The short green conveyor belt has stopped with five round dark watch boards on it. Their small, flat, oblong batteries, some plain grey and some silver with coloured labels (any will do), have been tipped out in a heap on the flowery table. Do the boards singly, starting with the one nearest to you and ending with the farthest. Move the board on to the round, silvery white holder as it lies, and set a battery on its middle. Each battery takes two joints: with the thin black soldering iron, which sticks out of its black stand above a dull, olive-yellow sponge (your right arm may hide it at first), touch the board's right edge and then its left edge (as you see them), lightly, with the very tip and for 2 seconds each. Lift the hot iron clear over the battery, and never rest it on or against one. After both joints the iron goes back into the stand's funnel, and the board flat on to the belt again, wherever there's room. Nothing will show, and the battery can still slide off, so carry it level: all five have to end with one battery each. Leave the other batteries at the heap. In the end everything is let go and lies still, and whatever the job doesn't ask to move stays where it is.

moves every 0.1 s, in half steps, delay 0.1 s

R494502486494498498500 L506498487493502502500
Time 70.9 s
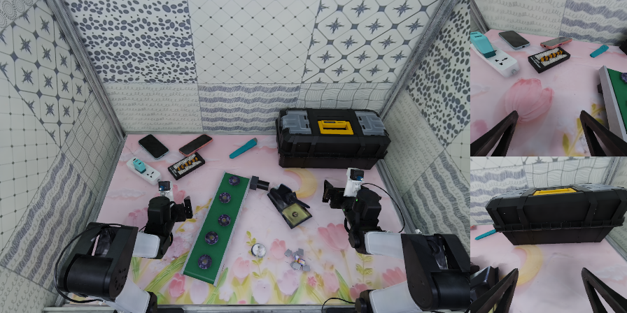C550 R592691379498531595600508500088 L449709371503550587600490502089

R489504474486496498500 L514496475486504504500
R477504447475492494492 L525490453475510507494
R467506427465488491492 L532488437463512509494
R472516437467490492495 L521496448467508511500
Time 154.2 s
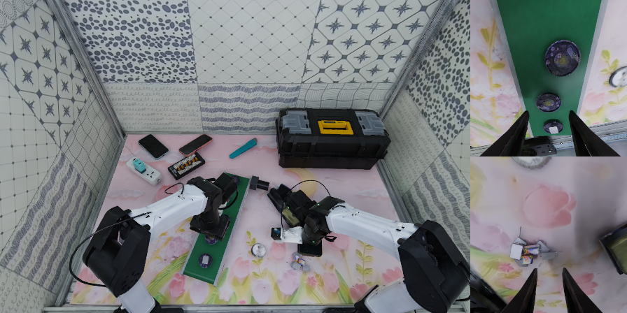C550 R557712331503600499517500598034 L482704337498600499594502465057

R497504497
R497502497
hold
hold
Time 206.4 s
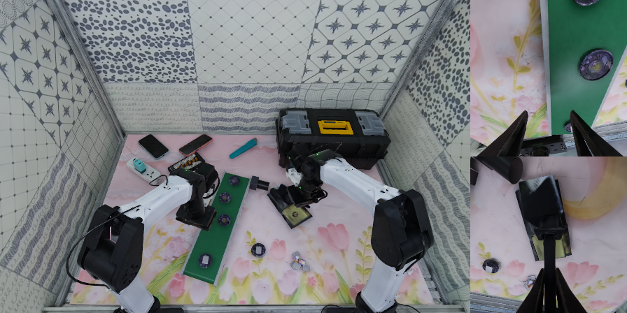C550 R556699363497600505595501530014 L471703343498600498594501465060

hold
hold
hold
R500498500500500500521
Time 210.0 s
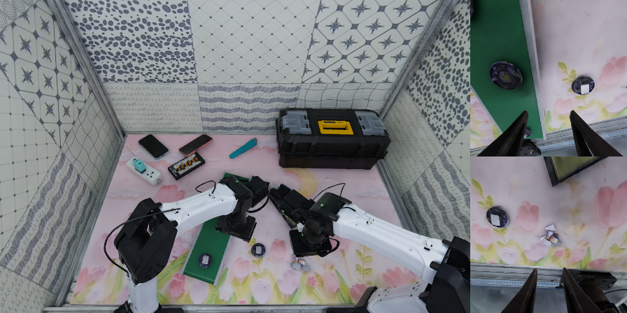C550 R553696319500600497600500509034 L504703335499600499593500463060

R499538449501514503500 L556510482499494502500
R503544438500514500500 L564512484499494502500
R504534449500512500500 L555512484
R499524462501512503500 L545512485499494502500
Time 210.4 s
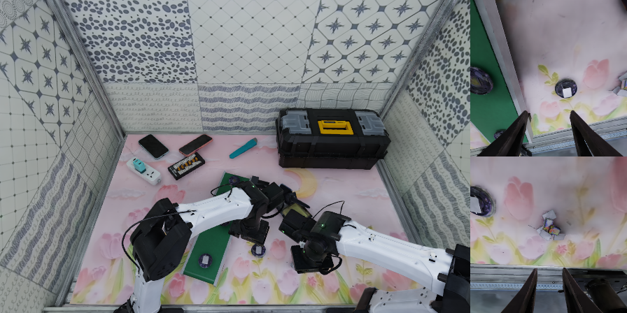C550 R554702311500600497600500506034 L513705333499600499593500464060

R498520472501512503500 L535512488499494504500
R500518473501510503500 L535512490
R501516475500508500500 L530512491
R502512480500506500500 L520510490
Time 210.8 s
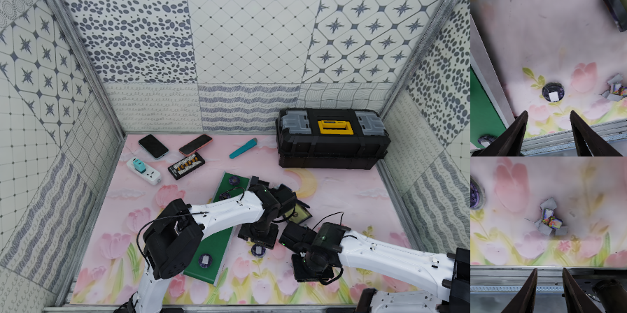C550 R554706306500600498600501502034 L519707331499600499594501465060

R502508486 L511512493
R503504490 L504514495
R503502490 L503518497
R503502490 L503518499
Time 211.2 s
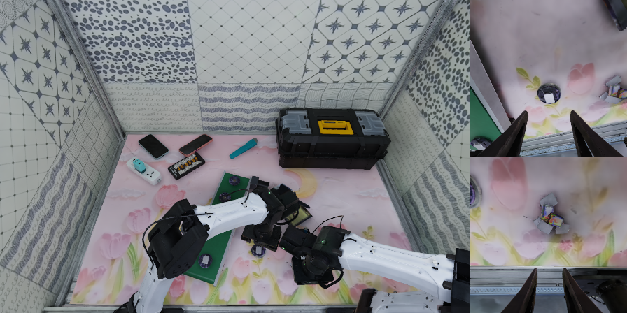C550 R553706305499600498600501500034 L521708330498600498594501465060

R504502493 L501522498
R504502495 L499526496
R503500497 L497524495
L497520495
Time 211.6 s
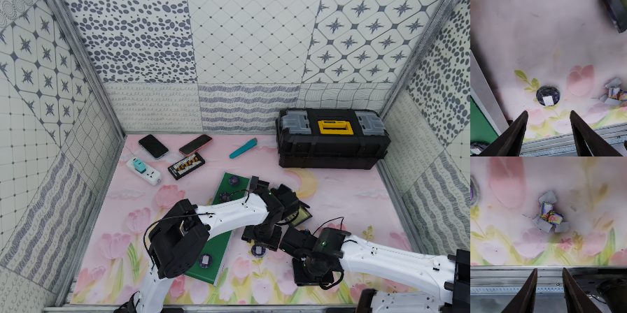C550 R554707305499600498600501500034 L521709331499600499594501466060

L499516496
L497514495
L497514495
L497514495
L497512495
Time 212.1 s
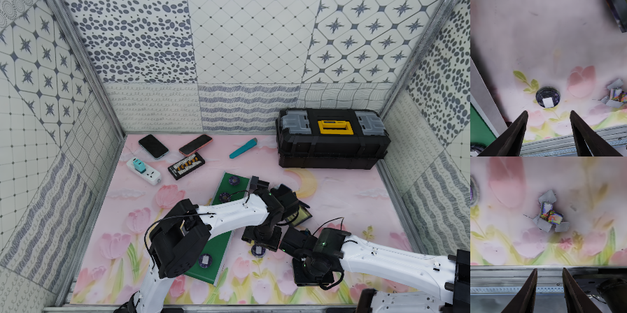C550 R554707304499600498600501499034 L522710331499600499594501466060

L497508495
hold
hold
hold
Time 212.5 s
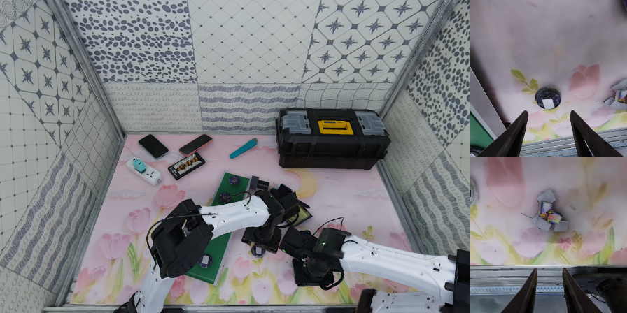C550 R554707304500600498600500499034 L521712330497600498594502466060

hold
L498510506
L495520509
L495524509
L496524507
L500520508
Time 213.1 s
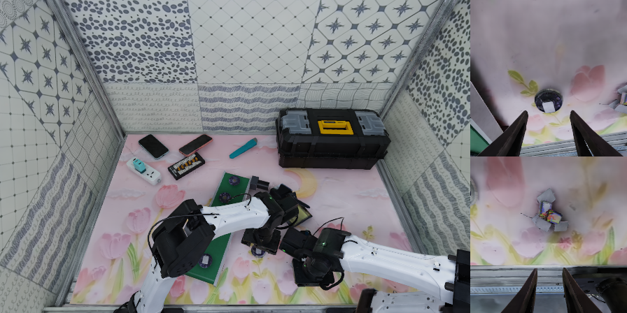C550 R554707304500600498600500499034 L521714329497600498594502466060

L500518508
L502518507
L501518503
L502516501
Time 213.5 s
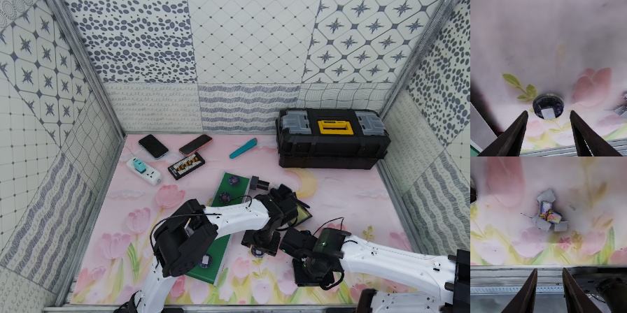C550 R554707304500600498600500499034 L521717329497600498594502466060

L501510503
L501506504
L501504504
L499502504
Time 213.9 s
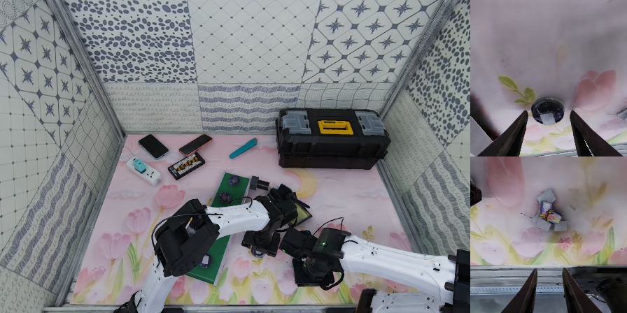C550 R554707304500600498600500499034 L521719330498600498594501466060

L499502504
L497502503
L497502503
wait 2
L500500500500500500482
L500500500500500500482
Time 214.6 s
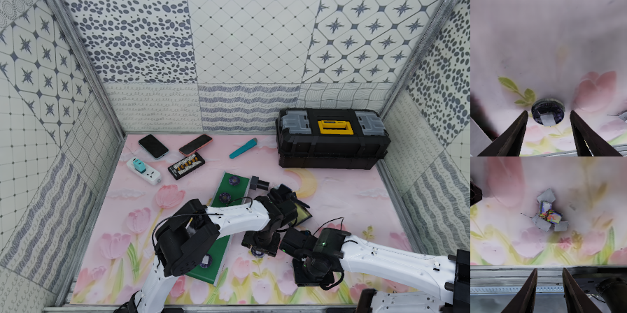C550 R554707304500600498600500499034 L521719330497600498594502466056

L500500500500500500490
hold
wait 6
L500486500501500498489
L500472500501500498489
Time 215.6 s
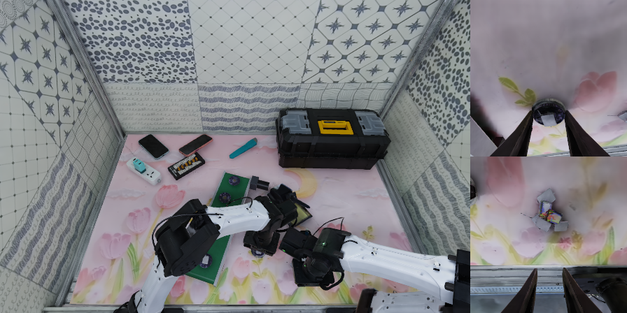C550 R554707304500600498600500499034 L521719330497600498594502466043

L500448500500500500490
L500424500
L488402505
L473392506
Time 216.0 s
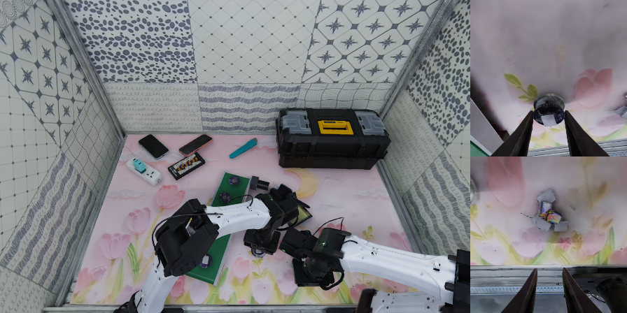C550 R554707304500600498600500499034 L521716330496600498594503466043

L441410507
L422428515
L426454514
L421472511
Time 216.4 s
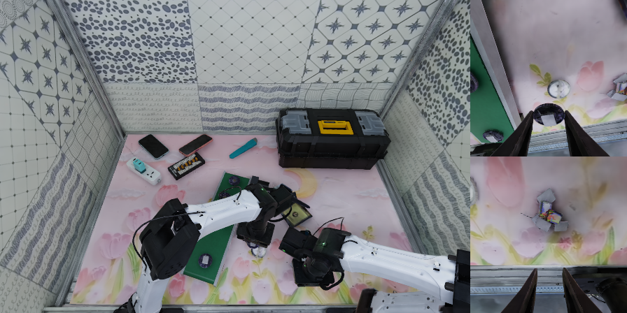C550 R554707304500600498600500499034 L514706332497600498595502468043

L424480509501506498490
L436478509503506497490
L436472517507506492490
L435472521507506492490
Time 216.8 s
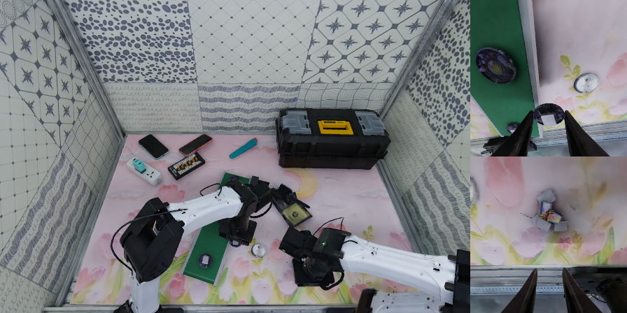C550 R554707304500600498600500499034 L501705332494600495595504468043

L441476519507506492490
L445480521506504494490
L451486516506506494490
L454488513506506494490
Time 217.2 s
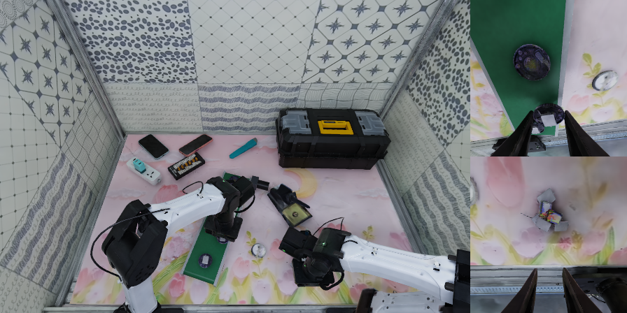C550 R554707304500600498600500499034 L491705335495600496595503468043

L462492513506506494490
L475496513506506494490
L483498514506506494490
L488496511506504494490
